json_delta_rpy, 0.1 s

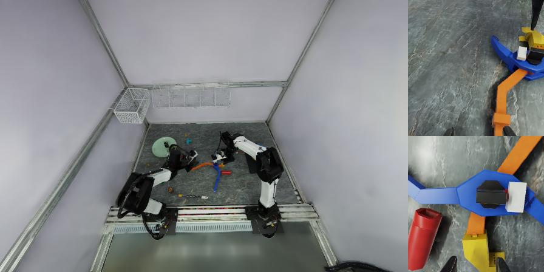R 309 -98 63, -13 24 -96, 96 26 -7, 30. L 311 99 82, 47 -73 -49, -85 -53 -3, 35. Camera -108 38 889, 62 0 -78, -2 -100 -1

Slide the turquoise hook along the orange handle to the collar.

{"right": {"position": {"x": 0.9, "y": 1.2, "z": 2.4}, "rotation": {"roll": -0.2, "pitch": 0.6, "yaw": -3.0}}, "left": {"position": {"x": 11.5, "y": 3.3, "z": 6.0}, "rotation": {"roll": 0.5, "pitch": 0.4, "yaw": 2.7}, "grip": 0.46}}
